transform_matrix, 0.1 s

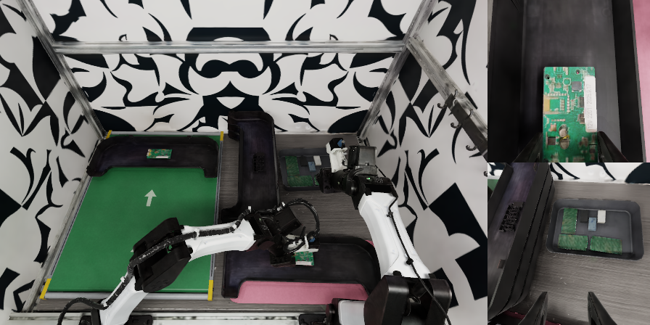R 374 -298 217, 65 17 -74, 16 -98 -9, 37. L 194 -199 44, -3 -51 -86, -100 3 2, 47. Camera -104 -43 911, 61 -1 -79, -1 -100 1
right matrix: 0.744 0.157 0.650 0.374 0.056 -0.983 0.174 -0.298 0.666 -0.093 -0.740 0.217; gripper: 0.037
left matrix: -0.017 -0.999 -0.030 0.194 -0.862 0.030 -0.506 -0.199 0.507 0.018 -0.862 0.044; gripper: 0.047

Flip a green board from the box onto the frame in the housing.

right matrix: 0.744 0.158 0.650 0.374 0.057 -0.983 0.174 -0.298 0.666 -0.092 -0.740 0.217; gripper: 0.036
left matrix: -0.014 -1.000 -0.017 0.196 -0.865 0.021 -0.502 -0.206 0.502 0.008 -0.865 0.035; gripper: 0.039
